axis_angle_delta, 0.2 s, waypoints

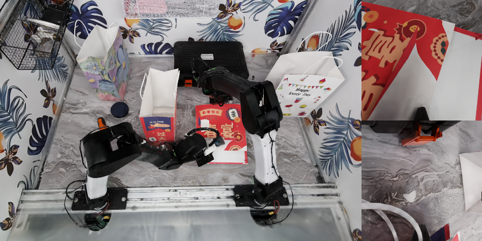R 418 -225 57, 26 -59 -77, -20 -81 55, 1. L 186 -137 30, 35 -74 -57, -93 -32 -15, 0. Camera -138 4 837, 50 -1 -87, -2 -100 0

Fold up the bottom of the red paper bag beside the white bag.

right position: -1.0 0.0 -1.2; rotation: -0.16 0.94 0.30 3.2; gripper: 0.0
left position: -0.2 1.7 -2.4; rotation: 0.95 0.33 0.01 4.3
